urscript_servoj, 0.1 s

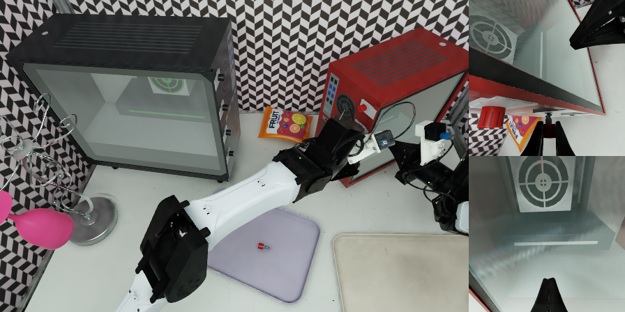R joints -17 112 49 55 -47 -5, 489 -322 152, 86 51 -11, 51 -86 -2, 0. L joints -51 141 129 -18 -15 37, 462 -200 179, 71 -50 -50, -70 -38 -61, 13. Camera 2 -2 725, 62 9 -78, 5 -100 -8
servoj([-0.3034, 1.9533, 0.8561, 0.9588, -0.8259, -0.0852]) # right
rq_move(255) # right
servoj([-0.8833, 2.4569, 2.2450, -0.3133, -0.2580, 0.6456]) # left
rq_move(219) # left

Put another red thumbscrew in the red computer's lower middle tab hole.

servoj([-0.8878, 2.4787, 2.2850, -0.3361, -0.2649, 0.6473]) # left
rq_move(255) # left
